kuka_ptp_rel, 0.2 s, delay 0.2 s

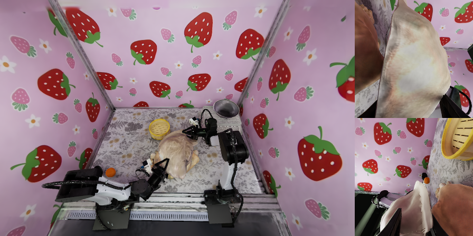R joints 5 108 46 55 -85 77, 345 -111 175, 3 100 -2, 11 -2 -99, 34. L joints -85 82 15 69 -49 -91, 147 -7 189, 79 -61 0, 4 5 100, 69. Camera -133 -60 899, 64 -1 -77, -4 -100 -2

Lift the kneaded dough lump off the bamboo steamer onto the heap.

R: PTP_REL {A1 0.00, A2 -0.40, A3 0.12, A4 -1.25, A5 0.18, A6 -0.82}
R: GRIP(32.9)
L: PTP_REL {A1 -0.09, A2 0.42, A3 0.16, A4 0.33, A5 -0.04, A6 -0.26}
L: GRIP(67.9)
